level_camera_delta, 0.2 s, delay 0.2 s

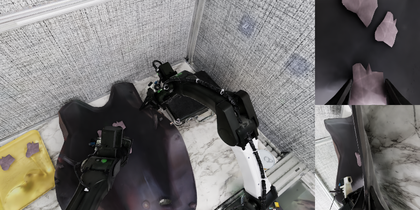R -69 641 381, -78 56 -26, 60 79 -9, 7. L -134 679 231, 8 83 55, 26 -55 79, 50. Camera 752, -1 85 53, 100 1 0

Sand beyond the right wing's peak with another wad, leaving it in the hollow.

R501500502500500500494 L500494500500500499460
